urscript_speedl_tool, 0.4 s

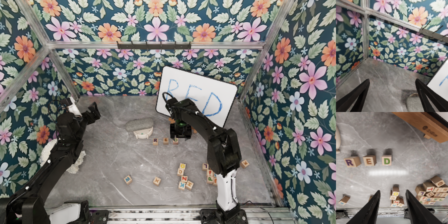R 63 777 457, 0 100 -1, 100 0 0, 52. L -382 614 525, -11 15 98, 94 -29 15, 93. Camera 895, 0 78 63, 100 0 0

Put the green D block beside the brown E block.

speedl(in_tool([0.004, -0.004, 0.003, 0.00, 0.00, 0.00]), a=5) # right
rq_move(111) # right
speedl(in_tool([0.000, 0.000, 0.000, 0.00, 0.00, 0.00]), a=5) # left
rq_move(0) # left
